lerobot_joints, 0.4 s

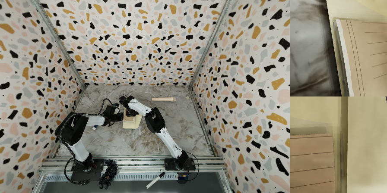R joints 44 147 130 -74 12 43, 376 16 17, 15 -15 -98, 2 -99 15, 0. L joints -22 102 43 10 13 -27, 363 119 14, 50 -45 -74, -12 -88 45, 0. Camera -126 -61 883, 64 -2 -77, -1 -100 1
{"right_j1.pos": 43.9, "right_j2.pos": 146.5, "right_j3.pos": 130.3, "right_j4.pos": -73.6, "right_j5.pos": 12.0, "right_j6.pos": 42.9, "right_grip.pos": 0, "left_j1.pos": -21.9, "left_j2.pos": 102.3, "left_j3.pos": 43.0, "left_j4.pos": 9.7, "left_j5.pos": 13.4, "left_j6.pos": -26.8, "left_grip.pos": 0}

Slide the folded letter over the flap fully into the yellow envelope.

{"right_j1.pos": 39.0, "right_j2.pos": 132.1, "right_j3.pos": 111.2, "right_j4.pos": -58.5, "right_j5.pos": -2.1, "right_j6.pos": 37.2, "right_grip.pos": 15, "left_j1.pos": -20.8, "left_j2.pos": 101.8, "left_j3.pos": 42.9, "left_j4.pos": 8.5, "left_j5.pos": 14.4, "left_j6.pos": -25.7, "left_grip.pos": 0}
